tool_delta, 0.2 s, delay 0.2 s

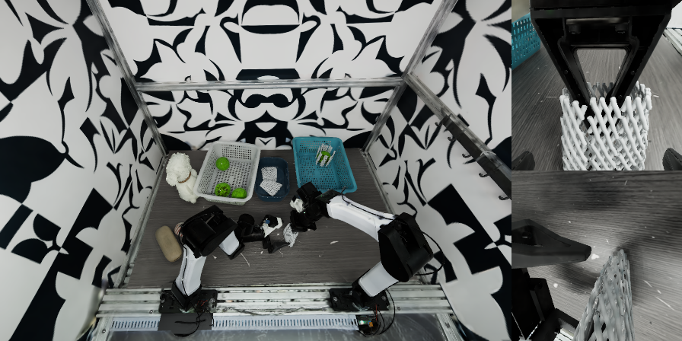R 140 830 365, -46 88 -6, 88 47 3, 0. L 112 852 361, 97 21 15, 16 -2 -99, 90. Camera 907, 0 78 63, 100 0 0

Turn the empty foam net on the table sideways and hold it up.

R503492491503502499500 L526481445501490506501
